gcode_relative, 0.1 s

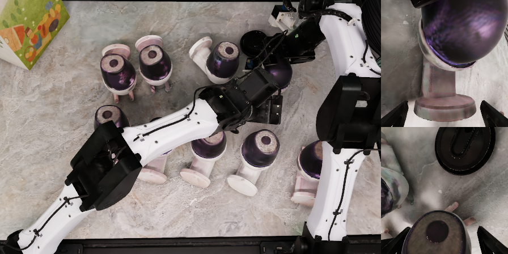R 477 -265 78, 5 34 -94, 27 -91 -31, 87. L 357 -223 57, 39 -53 -75, -30 -85 44, 93. Camera -1 -21 828, 37 -3 -93, -1 -100 2

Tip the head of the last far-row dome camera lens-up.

T1 G91 G1 X-0.1 Y-0.1 Z0.7 A-0.1 B0.1 C0.2 S86.1
T2 G91 G1 X0.0 Y0.0 Z0.6 A0.0 B0.0 C0.0 S93.2
